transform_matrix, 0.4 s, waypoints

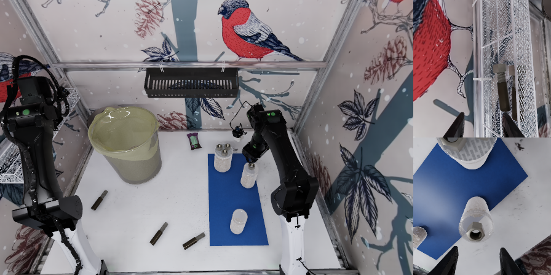R 434 -223 196, 12 2 -99, 70 -71 7, 49. L 435 533 412, 47 71 -52, -4 -58 -82, 42. Camera -83 -33 894, 67 0 -75, 0 -100 0
right matrix: 0.702 0.702 0.120 0.434 0.705 -0.709 0.021 -0.223 0.099 0.070 -0.993 0.196; gripper: 0.049
left matrix: 0.880 -0.036 0.474 0.435 -0.406 -0.576 0.710 0.533 0.247 -0.817 -0.521 0.412; gripper: 0.042

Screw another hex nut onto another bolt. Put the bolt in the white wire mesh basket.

right matrix: 0.704 0.702 0.110 0.431 0.704 -0.710 0.019 -0.224 0.091 0.064 -0.994 0.195; gripper: 0.050
left matrix: 0.763 -0.040 0.646 0.396 -0.466 -0.726 0.506 0.417 0.449 -0.686 -0.572 0.433; gripper: 0.048
